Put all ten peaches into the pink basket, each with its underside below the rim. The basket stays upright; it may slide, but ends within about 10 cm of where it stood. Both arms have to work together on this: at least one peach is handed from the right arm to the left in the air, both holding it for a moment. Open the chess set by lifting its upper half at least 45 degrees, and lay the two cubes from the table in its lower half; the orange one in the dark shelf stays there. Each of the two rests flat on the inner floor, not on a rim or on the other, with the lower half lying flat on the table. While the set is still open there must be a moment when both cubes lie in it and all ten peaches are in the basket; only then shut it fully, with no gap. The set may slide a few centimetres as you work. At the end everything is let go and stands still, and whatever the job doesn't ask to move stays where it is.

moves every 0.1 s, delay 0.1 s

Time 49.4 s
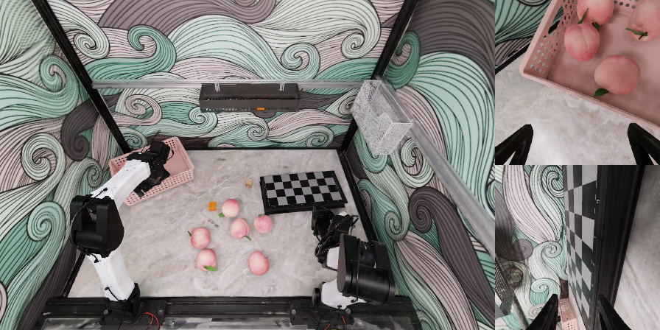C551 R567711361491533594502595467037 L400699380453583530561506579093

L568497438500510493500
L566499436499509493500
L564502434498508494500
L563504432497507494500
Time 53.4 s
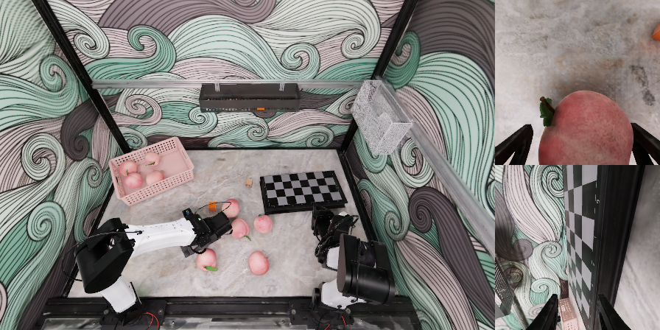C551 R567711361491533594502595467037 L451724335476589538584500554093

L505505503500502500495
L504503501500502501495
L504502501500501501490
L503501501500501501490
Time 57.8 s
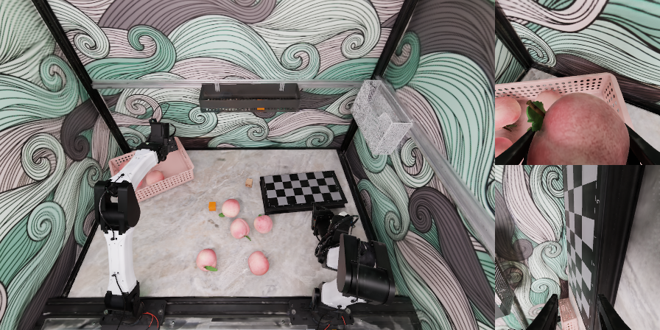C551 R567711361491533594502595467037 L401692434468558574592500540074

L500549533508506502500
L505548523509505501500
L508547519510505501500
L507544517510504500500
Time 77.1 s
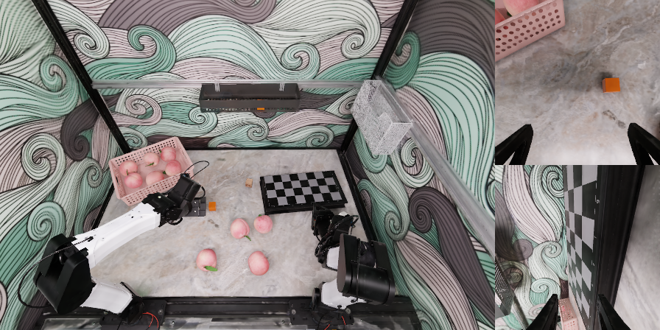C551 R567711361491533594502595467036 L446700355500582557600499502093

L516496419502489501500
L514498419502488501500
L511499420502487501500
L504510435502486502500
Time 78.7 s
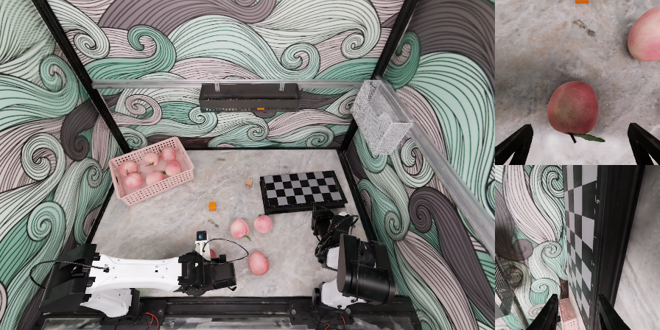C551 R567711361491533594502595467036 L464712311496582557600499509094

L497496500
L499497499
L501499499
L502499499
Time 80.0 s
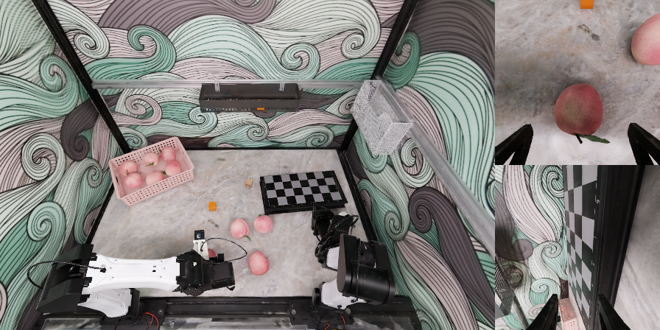C551 R567711361491533594502595467036 L462710311494581558600500510094

hold
L500508502
L499515506
L497526509
L493537511
L494539509
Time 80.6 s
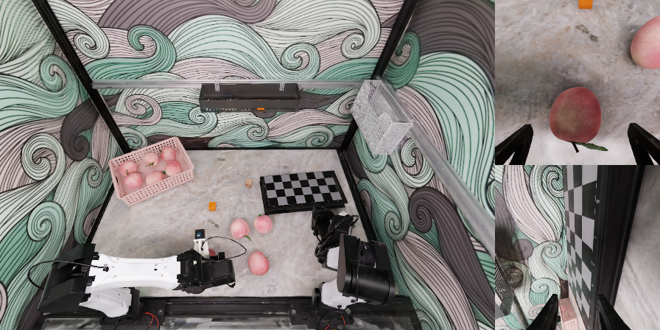C551 R567711361491533594502595467036 L462714313495581558599498511094

L498535508
L501530507
L501528506
L499519503
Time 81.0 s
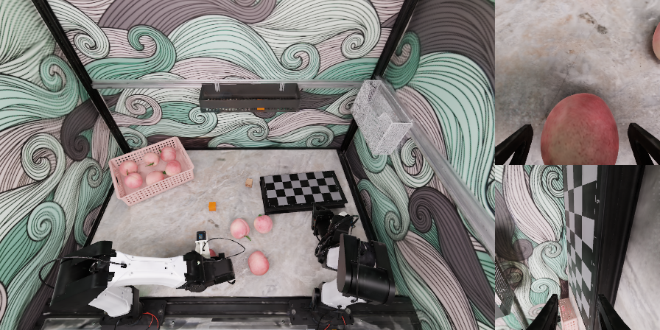C551 R567711361491533594502595467036 L461723316494581558599500511094

L498511500
L498504498499501500495
L496502497499501501495
L495501497499501501490
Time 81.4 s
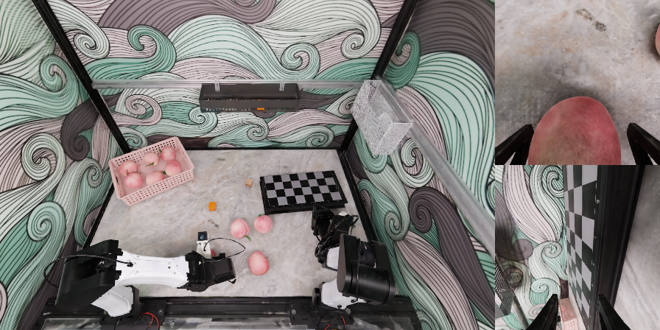C551 R567711361491533594502595467036 L462725317495581559599499510091

L495499497499501501490
L495497498499500501490
L495495498499500501490
L495495498499500501490
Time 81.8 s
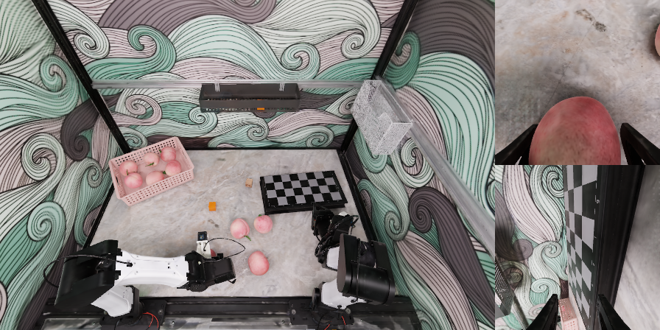C551 R567711361491533594502595467036 L462725317495581559599499510077

L497496498499501500490
L498497498499501500490
L498497498499501500490
L498498498499501500490
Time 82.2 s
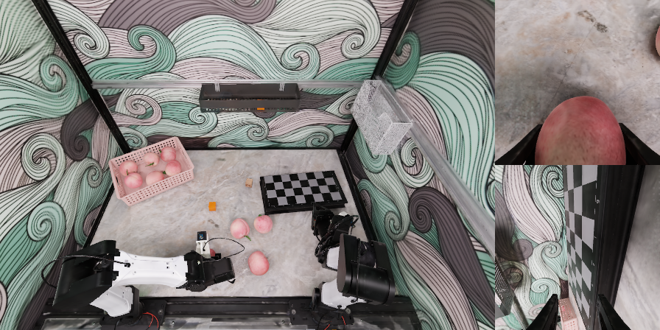C551 R567711361491533594502595467036 L462724317495581559599499510068

L498498498499500500490
L498499498499500500495
L498500499499500501495
L499500499499500501495
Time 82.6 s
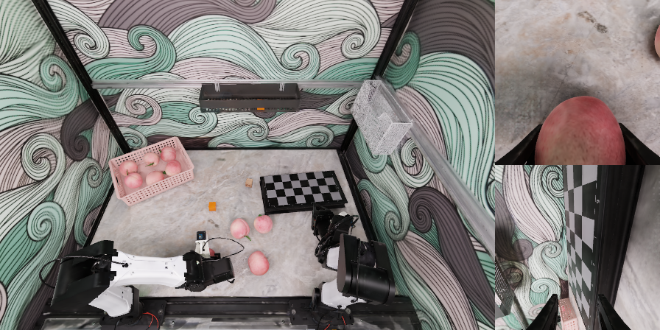C551 R567711361491533594502595467036 L461724317495581558600499510067

L499500499500500500505
L501500500
hold
hold
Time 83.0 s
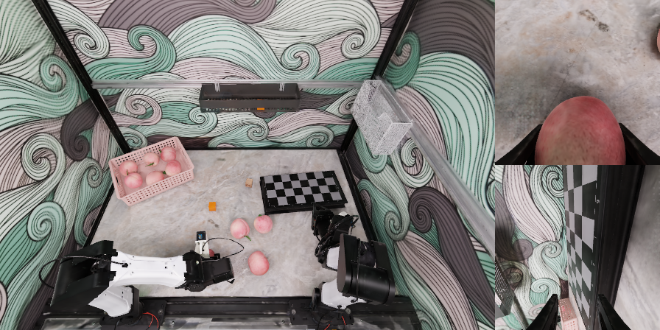C551 R567711361491533594502595467036 L461724316494581558600500510067

hold
L501488498
L501475496
L497456499
L492444502
L473455523
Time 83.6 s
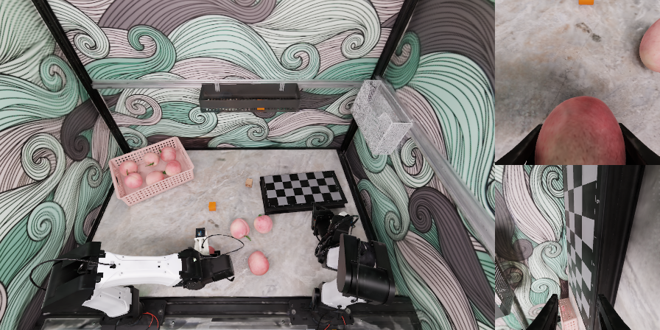C551 R567711361491533594502595467036 L462715317498581559599496509067

L456470542499499505500
L443487557499500508500
L447496560498504508500
L455500560498508507500
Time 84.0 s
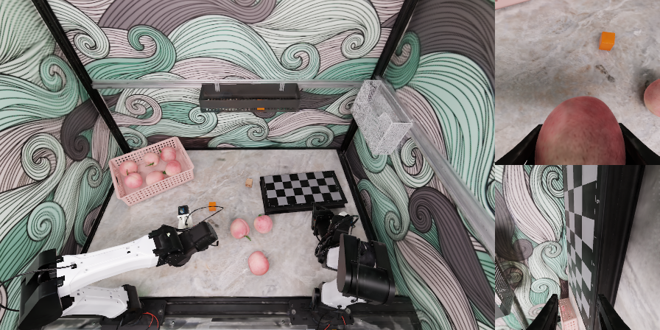C551 R567711361491533594502595467036 L448702331493580559598495518067

L462498564499510504500
L466496567500511501500
L469493571501511500500
L472489576503511499500
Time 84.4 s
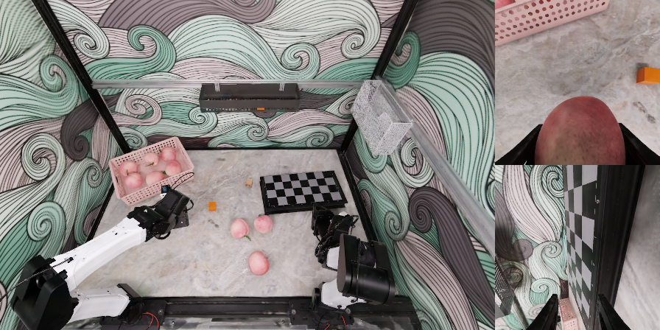C551 R567711361491533594502595467036 L429702350487583555598502521067

L473486579505511498500
L471486579506510498500
L468487580505509498500
L467487579505509499500
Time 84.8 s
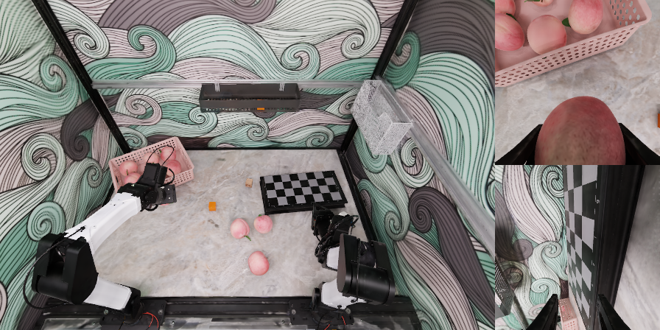C551 R567711361491533594502595467036 L415700372488583555598501519067

L465487579505508499500
L464489577505507499500
L462491575504506499500
L462499570502505499500
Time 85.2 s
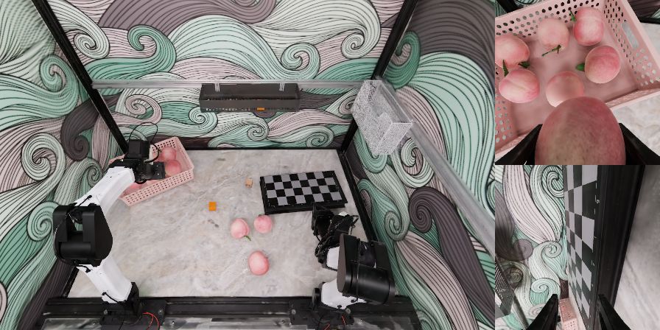C551 R567711361491533594502595467036 L401695397490581558598500517067

L463506566500505499500
L473528550499505499500
L483546536498505499500
L495556517498504498500
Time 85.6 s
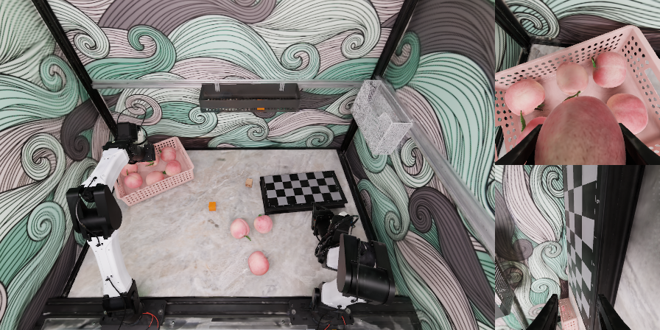C551 R567711361491533594502595467036 L387696417489580559599500517067

L500550515501503498500
L503536513504503499500
L502528514505502499500
L502519514506502499519
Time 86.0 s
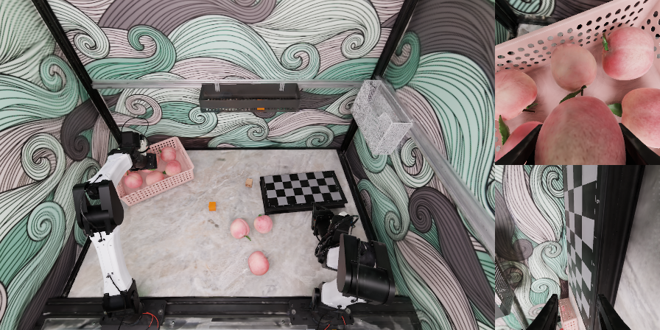C551 R567711361491533594502595467036 L385709417491583556599500516067

L502514512504502499519
L502513510503502499513
L502513509502502499500
L502513508502502499500
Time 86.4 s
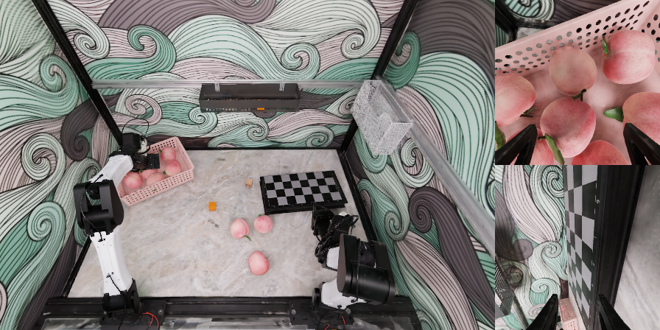C551 R567711361491533594502595467036 L385710419490581558599500516085

L503513508
L503513508
L502513506
L502508503
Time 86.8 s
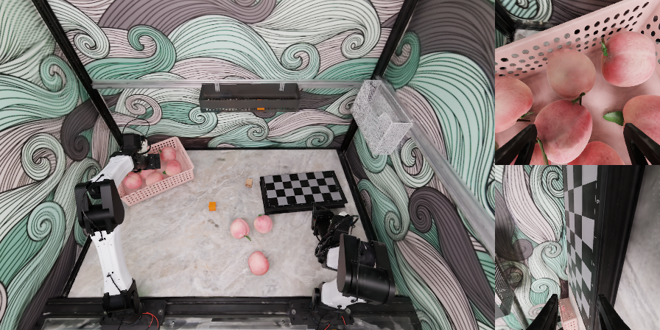C551 R567711361491533594502595467036 L385712420491581559599500515085

L501503501
hold
hold
L500501499
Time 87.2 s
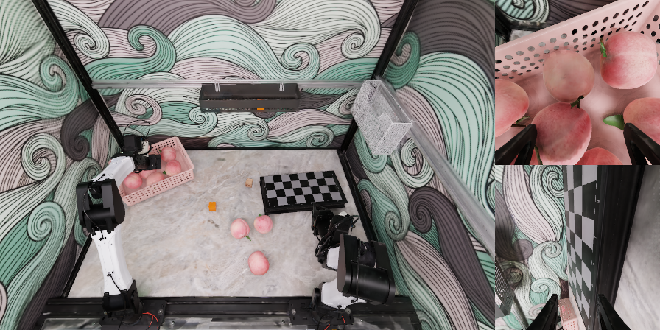C551 R567711361491533594502595467036 L385713421492580560599499514085

hold
L500501498
hold
L500501498
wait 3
L501486495
L502471492
L506447484499501500500
L510424477500502500500
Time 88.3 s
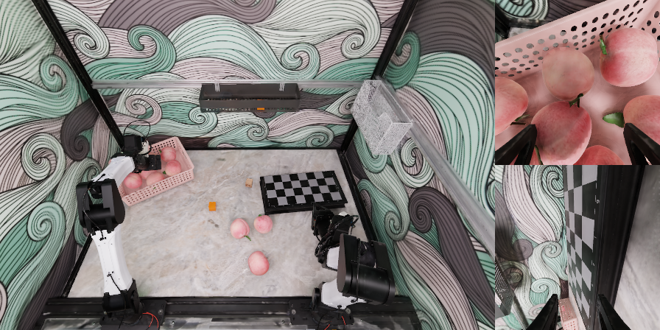C551 R567711361491533594502595467036 L386713420492581558599499514086

L529415466503504500500
L547414457506506501500
L566441448505507501500
L574473443502506500500
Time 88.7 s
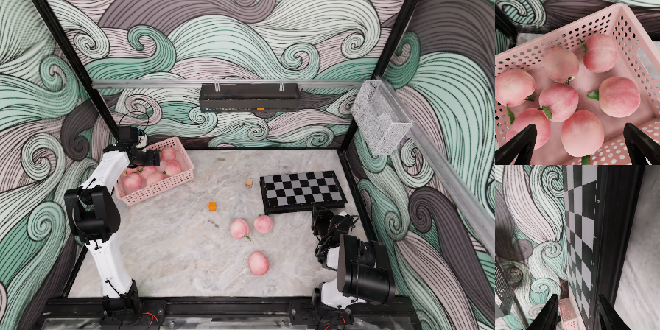C551 R567711361491533594502595467036 L395694409496581558600499508086

L572496444501504500509
L566501449502501501509
L563494454506500501505
L563486458509499500500
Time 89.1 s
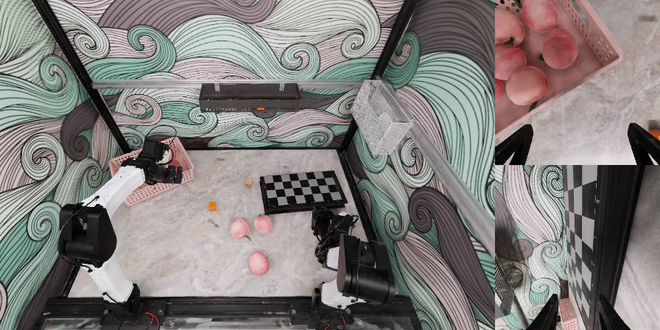C551 R567711361491533594502595467036 L422698388503586551600499496093

L563484459510498499500
L563487459510498498500
L563491458509497498500
L562494456508497498500
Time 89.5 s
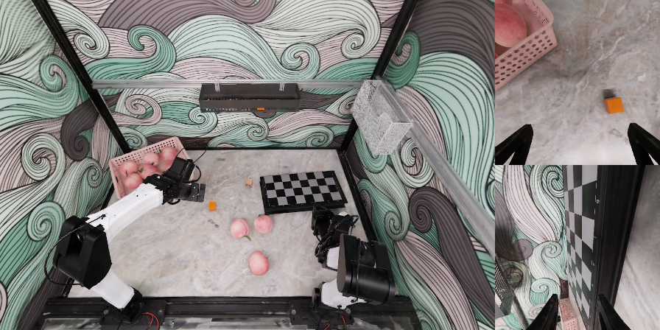C551 R567711361491533594502595467036 L446699370506585552599501487093

L562497457508496498500
L561499457507496497500
L561501457506495498500
L561504457505495499500
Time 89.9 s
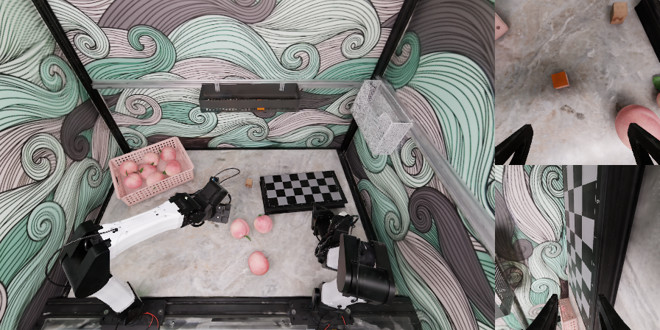C551 R567711361491533594502595467036 L471702352511584553598500479094

L552508469504495499500
L543508480505494497500
L523509497506493497500
L511508509506493497500
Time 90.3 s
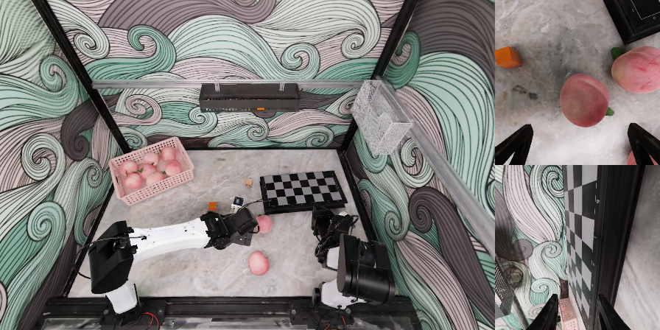C551 R567711361491533594502595467036 L489710338512585551597502475094

L506499513507494496500
L503493512506495497500
L500492510506496498500
L499493509505496499500
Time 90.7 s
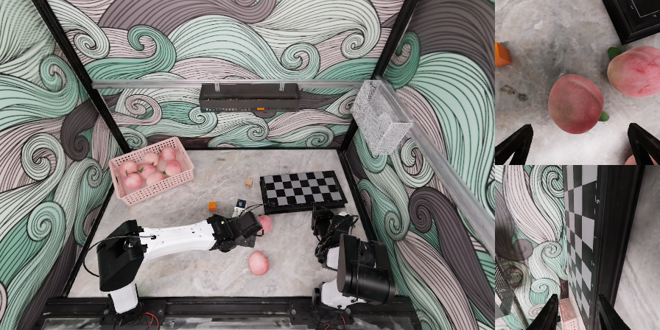C551 R567711361491533594502595467036 L491712338512584553597500477094

L498493509505496499500
L498494508505496499500
L498494507504497499500
L499496505503498499500
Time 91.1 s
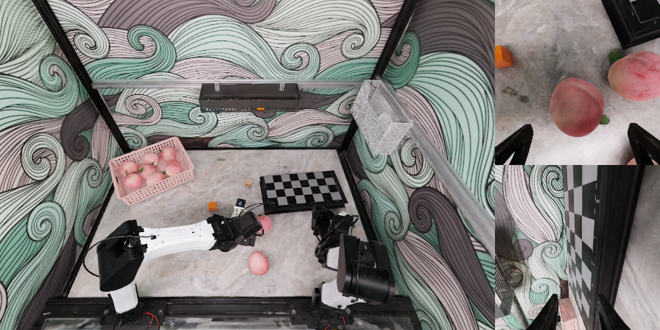C551 R567711361491533594502595467036 L491712340511583555598500479094

L499497503
L500498501
hold
hold
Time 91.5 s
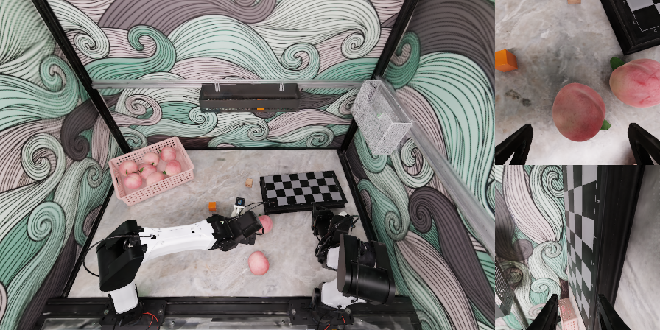C551 R567711361491533594502595467036 L491711341511582557598500481094

hold
L499507502
L499514504
L499524507
L502531510
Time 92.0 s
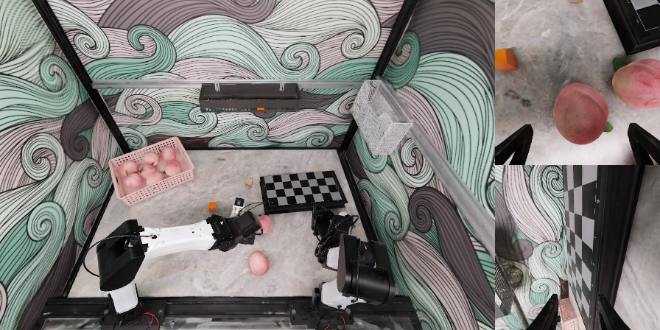C551 R567711361491533594502595467036 L490713342511581557598500482094

L504535509
L506533508
L507527507
L508524507
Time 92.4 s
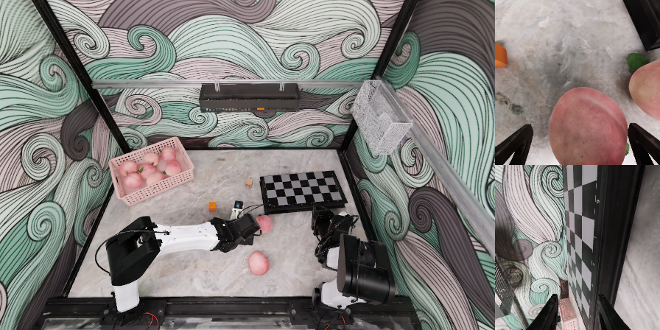C551 R567711361491533594502595467036 L489723344509581557599501483094

L507515504
L505509500499503500500
L505502498498503500495
L504499496498503500495
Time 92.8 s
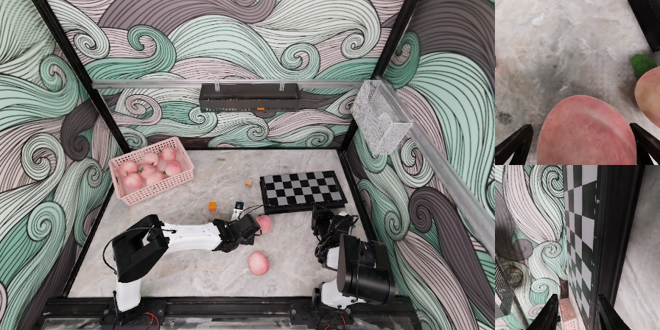C551 R567711361491533594502595467036 L490726346510581558599500484093

L503499496498503500490
L503498496498503500490
L503495496498503501490
L504493496498503500490
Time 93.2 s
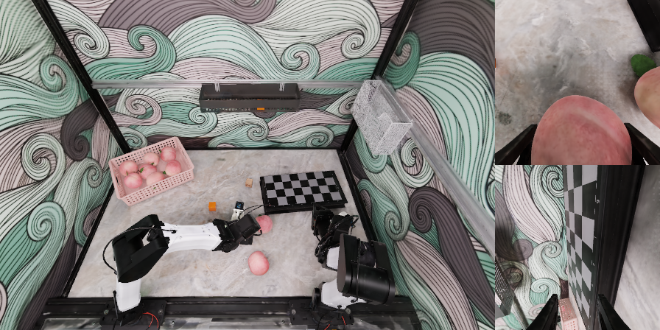C551 R567711361491533594502595467036 L490726346510581558599500484080

L504493496498503500490
L504493497498503500490
L504493497498503500490
L505492497498503500490
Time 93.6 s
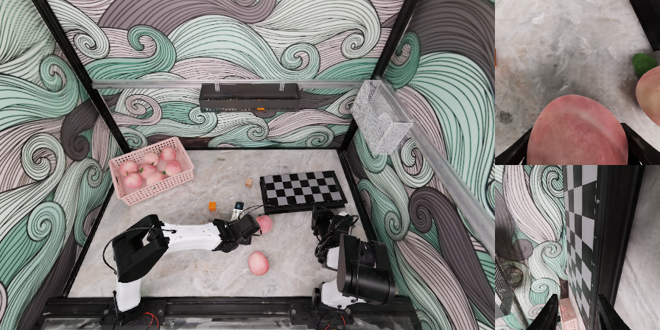C551 R567711361491533594502595467036 L490726346509581558599500484074

L505493497498503500495
L505493497498503500495
L505493498499502499495
L504493499500502499505
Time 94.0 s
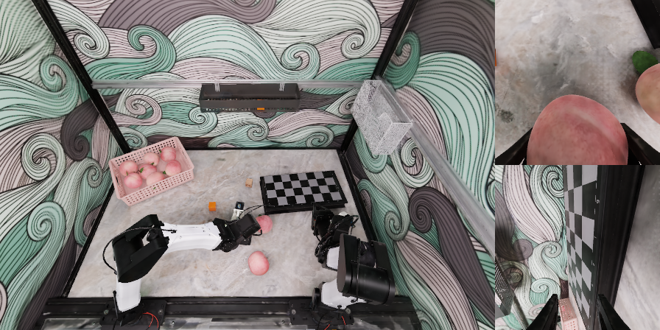C551 R567711361491533594502595467036 L490726346509582557598501483073

L504494500
L503495501
L502496501
hold
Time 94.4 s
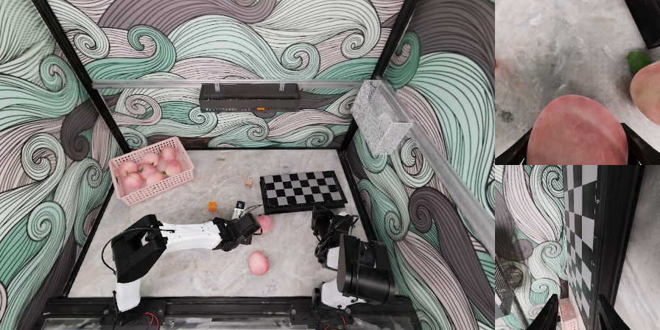C551 R567711361491533594502595467036 L490725346510582556598501481073

hold
hold
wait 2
L499487499
L498474497501501499500
